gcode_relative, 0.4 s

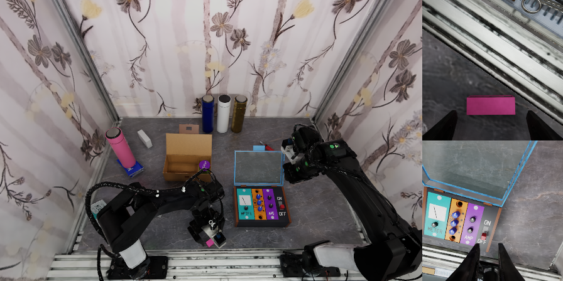R 252 -239 211, 23 6 -97, 26 -97 0, 23. L 100 46 33, -40 -30 -87, -57 82 -1, 82. Camera -116 62 882, 62 -2 -78, -1 -100 1

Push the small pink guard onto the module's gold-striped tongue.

T1 G91 G1 X0.0 Y0.0 Z0.0 A0.0 B0.0 C0.0 S22.8
T2 G91 G1 X-3.1 Y-2.1 Z-4.7 A0.0 B0.0 C0.0 S82.3
